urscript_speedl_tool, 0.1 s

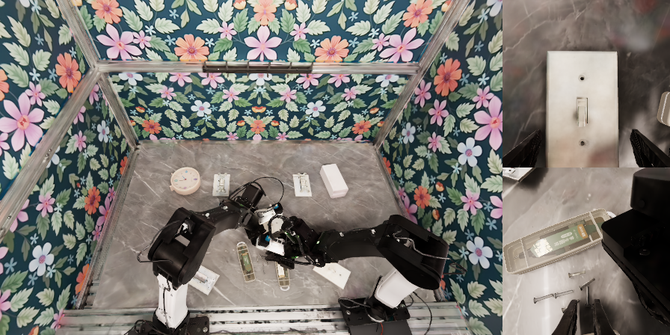R 75 898 313, -65 76 7, 13 2 99, 15. L 55 895 412, 45 88 15, 35 -3 -94, 87. Camera 923, 1 79 61, 100 -2 0

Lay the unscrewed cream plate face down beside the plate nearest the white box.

speedl(in_tool([0.005, 0.000, 0.003, 0.00, 0.00, 0.00]), a=5) # right
rq_move(211) # right
speedl(in_tool([-0.006, 0.007, -0.003, 0.00, 0.00, 0.00]), a=5) # left
rq_move(15) # left
